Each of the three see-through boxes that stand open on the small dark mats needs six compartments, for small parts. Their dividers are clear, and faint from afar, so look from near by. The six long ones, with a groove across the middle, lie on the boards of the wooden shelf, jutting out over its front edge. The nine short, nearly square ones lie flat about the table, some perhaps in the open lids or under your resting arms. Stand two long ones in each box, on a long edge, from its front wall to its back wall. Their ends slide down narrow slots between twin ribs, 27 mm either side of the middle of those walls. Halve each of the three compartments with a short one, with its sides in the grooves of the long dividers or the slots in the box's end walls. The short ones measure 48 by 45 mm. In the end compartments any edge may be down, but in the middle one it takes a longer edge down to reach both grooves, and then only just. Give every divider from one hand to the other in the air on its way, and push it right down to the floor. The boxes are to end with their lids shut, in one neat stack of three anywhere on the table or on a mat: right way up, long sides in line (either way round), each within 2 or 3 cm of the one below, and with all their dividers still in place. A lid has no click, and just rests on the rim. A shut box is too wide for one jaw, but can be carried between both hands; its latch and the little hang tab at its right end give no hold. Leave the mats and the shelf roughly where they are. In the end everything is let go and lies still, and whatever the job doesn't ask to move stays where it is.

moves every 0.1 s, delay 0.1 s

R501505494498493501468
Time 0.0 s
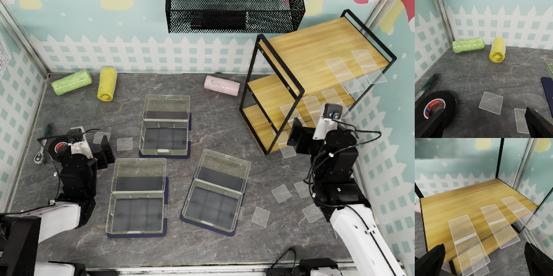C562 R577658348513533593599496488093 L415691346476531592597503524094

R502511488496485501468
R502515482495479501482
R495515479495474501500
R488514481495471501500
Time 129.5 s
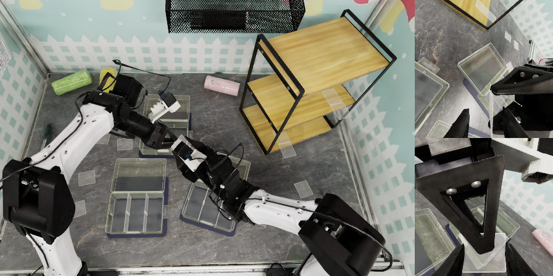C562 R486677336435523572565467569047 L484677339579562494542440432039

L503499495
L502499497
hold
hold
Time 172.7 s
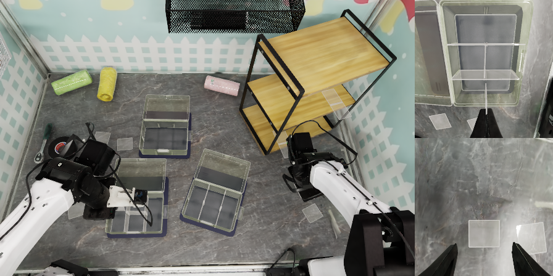C562 R587707319540591513532500405064 L443693295512599500502500400001

hold
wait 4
R501508501 L499501500500499500500
R501516501 L498502500500498499500
R502521500501500501500 L498502499501497499500
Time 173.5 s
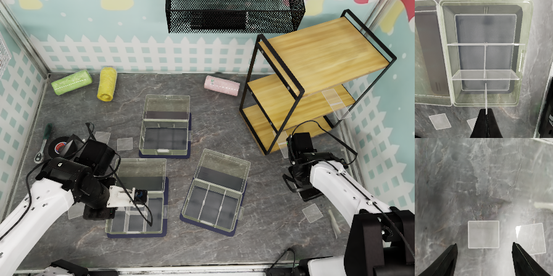C562 R587708319540591513532499405064 L443694295512599500502499400001

R501520501 L498502500501497499500
R500516504 L499500502502497499500
R499513506503499501500 L499499504
R498512505 L500499504
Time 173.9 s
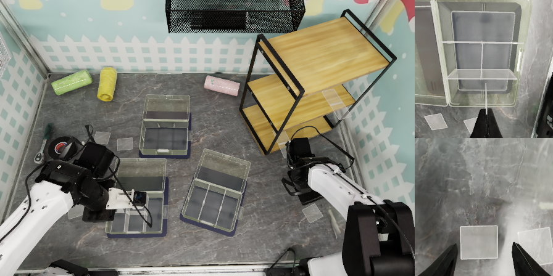C562 R588713318540591512531499405064 L443694294512599499504499400001

R498510503 L500499503
R498510503 L500499503
R498511502
R498510502
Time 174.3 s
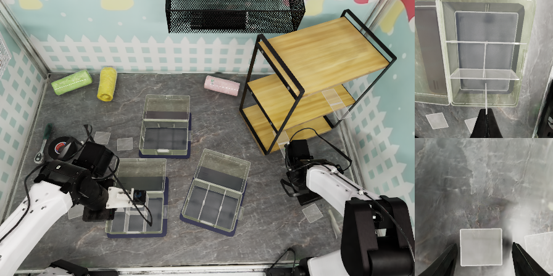C562 R588716319540591513531500405064 L443694295513599501505500400001

R498507501
R498505501
R498505499
R498505499
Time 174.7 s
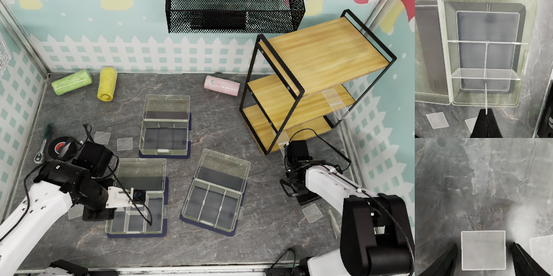C562 R588717319541590514531501405064 L443694295513599501505500400001

R498504498
R498504498
R498504498
R498504498
R498504498
R498504498
R498504498
R498504498
R498504498
R498504498499499501478 L500503500
R498504498499499501478 L500506501
R498504498499499502488 L500508501
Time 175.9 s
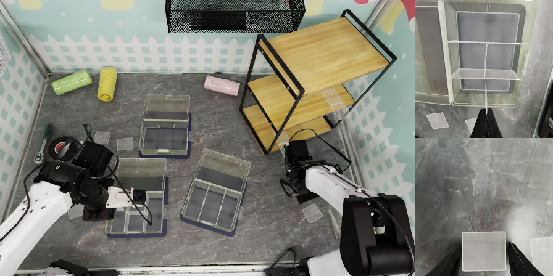C562 R588717320541590514531501405051 L443694295513599501505501400001

R497504498 L500510500
R497504498499499502495 L500510500
R497504498499499502495 L500508500
R497504498499499502505 L500506500
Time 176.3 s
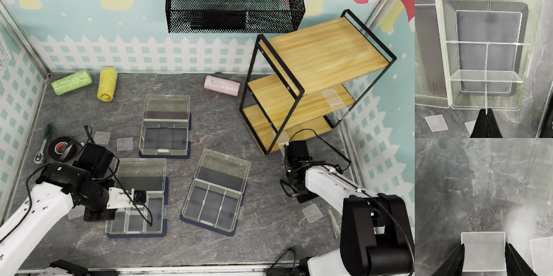C562 R588717320541590514531501405047 L443696295513599502505501400001

R497504498 L500504500
R497504498 L500504499
R497504498 L500504499
R497504498 L500504499
